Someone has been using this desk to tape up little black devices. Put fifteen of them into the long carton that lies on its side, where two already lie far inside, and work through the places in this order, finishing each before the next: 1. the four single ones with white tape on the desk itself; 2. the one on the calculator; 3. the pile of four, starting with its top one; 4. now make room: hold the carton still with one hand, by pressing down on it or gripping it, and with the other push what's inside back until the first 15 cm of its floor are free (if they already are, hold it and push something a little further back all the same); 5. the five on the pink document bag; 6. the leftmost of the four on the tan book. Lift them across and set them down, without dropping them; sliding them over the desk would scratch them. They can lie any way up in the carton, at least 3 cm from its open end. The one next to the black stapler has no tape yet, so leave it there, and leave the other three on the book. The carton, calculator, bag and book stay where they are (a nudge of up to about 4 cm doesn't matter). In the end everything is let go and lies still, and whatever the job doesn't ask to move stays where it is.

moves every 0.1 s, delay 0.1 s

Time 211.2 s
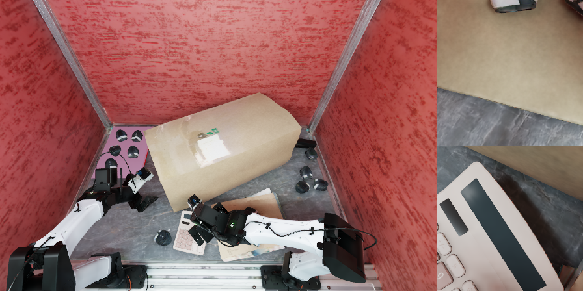C550 R498697329465580549577495564090 L434696355554569548563504423089

R580493531508521504500 L499502476494507504500
R579492532509524505500 L500502476495507503500
R579492533510526506500 L500501477495506503500
R579491533512529506500 L500501477494506503500
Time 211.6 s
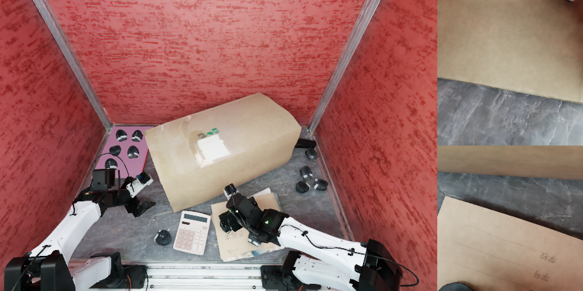C550 R522697338476575561591495541090 L433696350554572544559505419089

R579491532513530505500 L500501477494507503500
R579489531514532505500 L499501477494507503500
R580487531515533504500 L499502476494507503500
R581486528515533503500 L500501476494507503500
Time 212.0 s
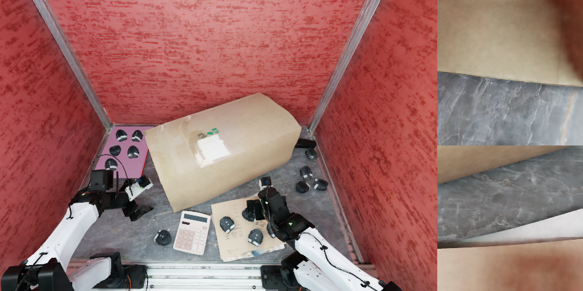C550 R551698348502568573600497500090 L433695345554575539553505415089

R581485526515532502500 L500501476494507503500
R572486521513527500500 L500501476494507503500
R563488518511523500500 L500501475493507503500
R543494511507514499500 L499501474493508504500
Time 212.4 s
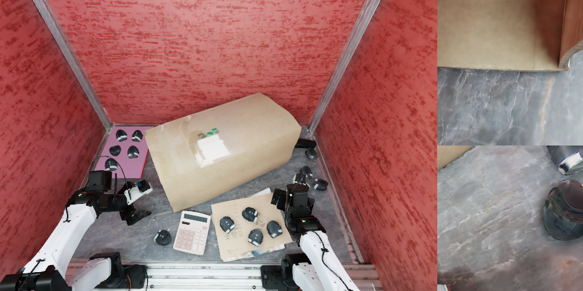C550 R580697352531562572592499461090 L434693340554577534547506412089

R528497505504509499500 L499501474493508504500
R511495504503503499500 L499502474493509505500
R503490506504499499500 L499503473493509505500
R500490506504498499500 L498502473492509506500
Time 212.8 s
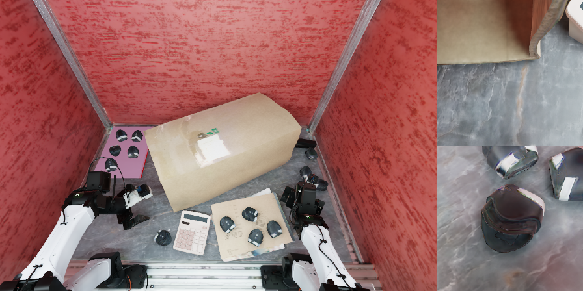C550 R587700352538563568588498452090 L434692335554580527538506407089

R499489506504498499500 L499502472492510506500
R498489506505498499500 L499501472492511506500
R498489506504498499500 L499502471492511506500
R498490505504498500500 L500502470492513506500
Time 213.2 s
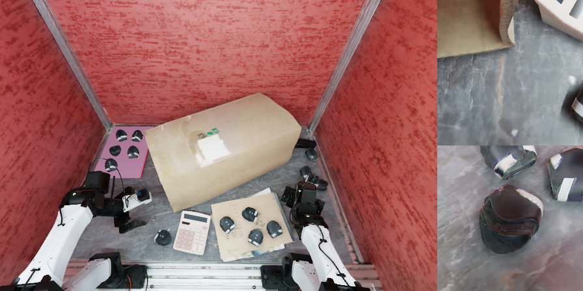C550 R587699352538563568588498452090 L433690331553582522530506405089

R498491504503498500500 L501501469491513506500
R499492504503499500500 L501501468491514506500
R500494503 L500501467490515506500
R500496502 L500501466490516506500
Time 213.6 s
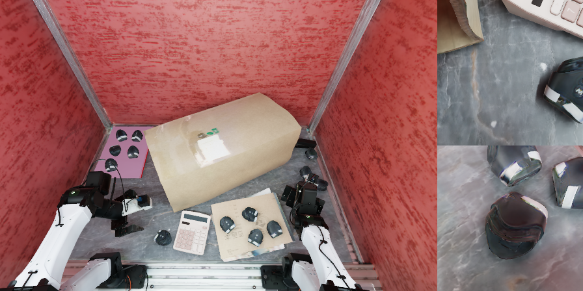C550 R586698353537561570589499454090 L434689325551585513517505402089

R500497502 L500500465490516505500
R500497501 L501499472491513504500
L502499478492510503500
L501500484493507502500
